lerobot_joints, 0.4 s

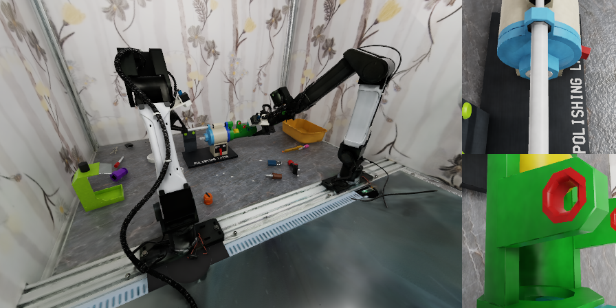R joints 18 91 45 10 -18 -76, 388 -123 106, 63 52 -57, 68 -2 73, 56. L joints 2 118 104 -77 47 91, 397 201 158, 0 -71 -71, -100 -1 1, 20. Camera -328 326 430, 80 -37 -48, -42 -91 0
{"right_j1.pos": 17.6, "right_j2.pos": 90.7, "right_j3.pos": 44.6, "right_j4.pos": 9.6, "right_j5.pos": -17.7, "right_j6.pos": -76.3, "right_grip.pos": 59, "left_j1.pos": 2.4, "left_j2.pos": 118.1, "left_j3.pos": 104.1, "left_j4.pos": -77.2, "left_j5.pos": 46.8, "left_j6.pos": 91.3, "left_grip.pos": 21}

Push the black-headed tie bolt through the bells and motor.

{"right_j1.pos": 19.5, "right_j2.pos": 90.1, "right_j3.pos": 44.1, "right_j4.pos": 11.6, "right_j5.pos": -20.6, "right_j6.pos": -76.7, "right_grip.pos": 16, "left_j1.pos": 0.3, "left_j2.pos": 117.4, "left_j3.pos": 103.3, "left_j4.pos": -74.4, "left_j5.pos": 46.3, "left_j6.pos": 88.4, "left_grip.pos": 0}
